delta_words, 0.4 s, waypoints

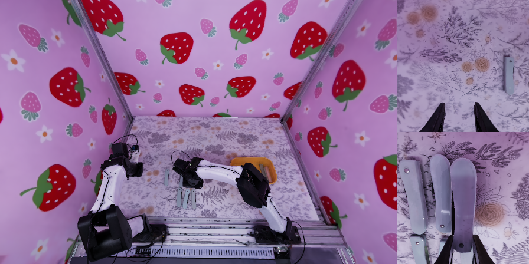R -34 858 333, -6 99 16, 100 6 1, 22. L -312 769 368, 2 93 36, 100 -1 -2, 34. Camera 895, 0 78 63, 100 0 0

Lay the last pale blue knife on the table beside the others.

R right 9 down 17 away 4 tipaway 1 cw 2 tipright 2 open 15 L right 0 close 1
